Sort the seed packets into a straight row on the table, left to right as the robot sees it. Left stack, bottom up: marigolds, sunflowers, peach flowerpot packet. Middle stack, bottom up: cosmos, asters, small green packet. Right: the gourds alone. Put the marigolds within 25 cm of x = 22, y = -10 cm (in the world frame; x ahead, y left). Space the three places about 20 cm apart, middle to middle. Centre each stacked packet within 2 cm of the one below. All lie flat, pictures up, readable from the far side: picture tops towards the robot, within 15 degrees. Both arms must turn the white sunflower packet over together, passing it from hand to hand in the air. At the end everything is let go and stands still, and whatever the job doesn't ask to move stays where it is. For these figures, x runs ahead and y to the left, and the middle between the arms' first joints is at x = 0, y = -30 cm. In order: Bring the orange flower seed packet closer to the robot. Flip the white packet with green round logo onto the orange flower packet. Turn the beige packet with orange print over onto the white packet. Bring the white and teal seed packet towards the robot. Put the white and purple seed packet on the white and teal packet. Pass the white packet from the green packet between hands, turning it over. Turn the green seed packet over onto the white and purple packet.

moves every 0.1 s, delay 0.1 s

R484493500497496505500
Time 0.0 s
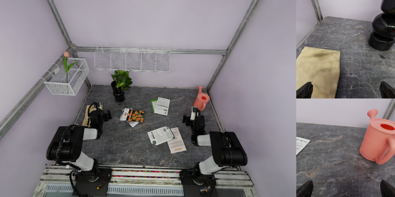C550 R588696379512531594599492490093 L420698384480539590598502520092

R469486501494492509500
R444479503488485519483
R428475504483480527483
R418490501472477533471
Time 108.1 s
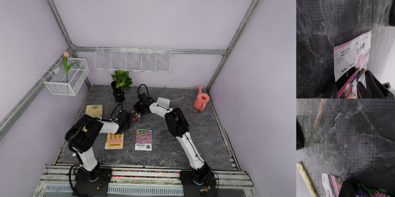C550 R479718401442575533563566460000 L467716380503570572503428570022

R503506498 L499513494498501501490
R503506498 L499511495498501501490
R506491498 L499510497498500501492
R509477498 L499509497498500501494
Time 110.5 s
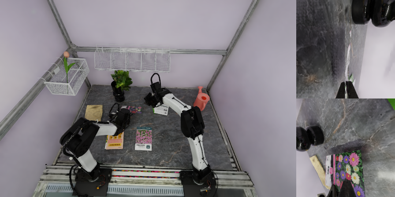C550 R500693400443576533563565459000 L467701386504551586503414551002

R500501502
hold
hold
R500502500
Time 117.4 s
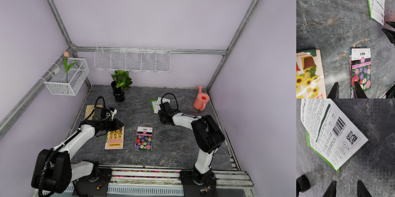C550 R537713382489575565518566427029 L455690353543571555587450497019

R520479513519523510500 L423470521525457520500
R508474515516514508500 L432471520522463515500
R500472516513508506500 L454481516514475509500
R499476512510505505500 L471488510509484504500
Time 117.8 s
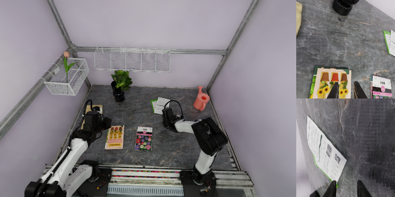C550 R541712383495568573506573432029 L440684358514563576591462514019

R499481508507504504500 L485492507505491501500
R499483506506503503500 L490495505504494500500
R499486505505503502500 L492495504504495500500
R499491503503502501500 L493495504504495499500
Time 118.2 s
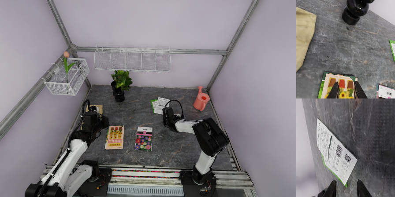C550 R541708385496564577502577436029 L437683359509562578591463518019

R499497502 L495496504503496499500
L497496503502498499500
L499497501
hold
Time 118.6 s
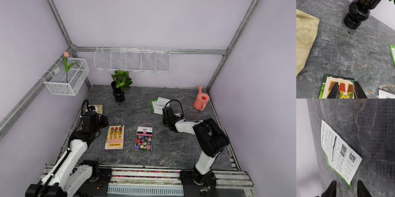C550 R541707385497563577502577437029 L436682360507560580590462520019

hold
hold
hold
hold
hold
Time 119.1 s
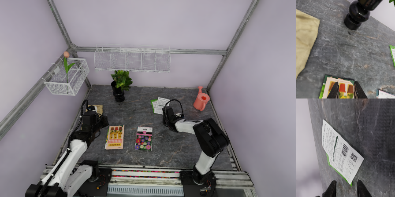C550 R540707386496563578501578437029 L436682360507560580590462520019

R500502499
R500502499
R502514499499502500500
R503526500499505500500
R503532501499505500500
R503533501499504499500
R503523500500503500500
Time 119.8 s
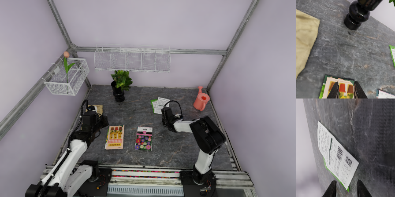C550 R540714387499564577500577436029 L436682360507560580590462520019

R503515500
R503511499
R504511497
R504511498
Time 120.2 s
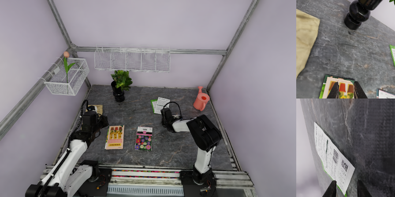C550 R540714388499562578498578438029 L436682359507560580590462520019

R505511500
R505512505
R504511511
R502508516
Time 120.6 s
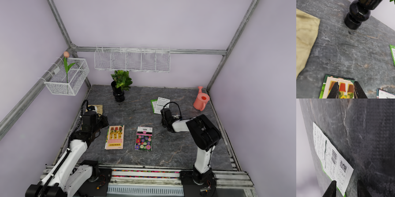C550 R539715389499563578498578437029 L436682359507560580590462520019

R504506518
R505511509499500499495
R505517499498499498495
R504520493497499498490
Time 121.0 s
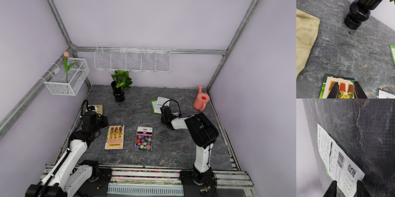C550 R540715393500561579497579439025 L436682359507560580590462520019

R504521491497499499490
R504520491497499499490
R504518492497499499492
R504510494499499499493
